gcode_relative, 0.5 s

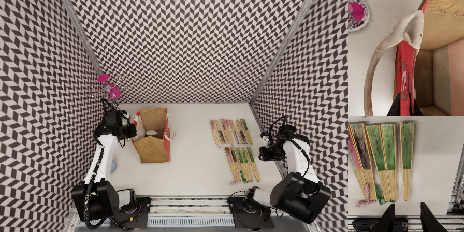R 201 -404 130, 12 0 -99, 1 -100 0, 35. L 334 307 196, 57 -19 -80, 9 -95 29, 12. Camera -114 70 872, 64 1 -77, 0 -100 -1

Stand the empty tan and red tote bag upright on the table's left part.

T1 G91 G1 X0.1 Y-0.1 Z0.1 A0.0 B0.0 C0.0 S36.4
T2 G91 G1 X7.5 Y9.7 Z-0.9 A6.0 B0.3 C-2.2 S0.0
